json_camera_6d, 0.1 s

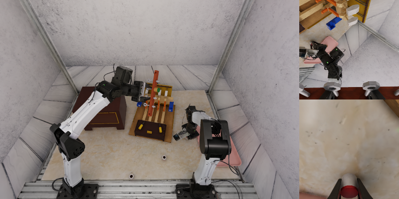R 253 249 933, 2 67 74, -42 -67 61, 24. L 1 -34 740, 79 8 61, 15 -99 -6, 48. Camera 881, -1 -67 -74
{"right": {"position": [0.253, 0.249, 0.933], "rotation": [-0.908, 0.320, -0.271, -0.419, -0.668, 0.615], "gripper": 0.024}, "left": {"position": [0.001, -0.034, 0.740], "rotation": [-0.599, -0.144, 0.788, 0.152, -0.986, -0.064], "gripper": 0.048}}

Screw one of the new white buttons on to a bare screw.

{"right": {"position": [0.251, 0.234, 0.919], "rotation": [-0.905, 0.321, -0.279, -0.425, -0.675, 0.603], "gripper": 0.019}, "left": {"position": [0.001, -0.033, 0.740], "rotation": [-0.600, -0.143, 0.787, 0.152, -0.986, -0.063], "gripper": 0.005}}
